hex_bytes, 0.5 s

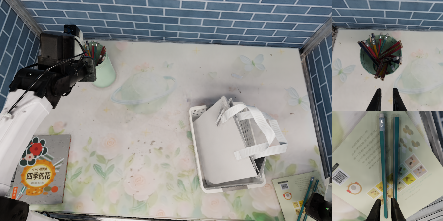R 471 748 -57, 7 99 8, 85 -2 -53, 15. L -244 577 363, 1 75 66, 100 -1 -1, 16. Camera 796, 1 94 34, 100 -1 0

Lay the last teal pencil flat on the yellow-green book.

8247FA741807890803D7081E78D83E7A17D685BD47
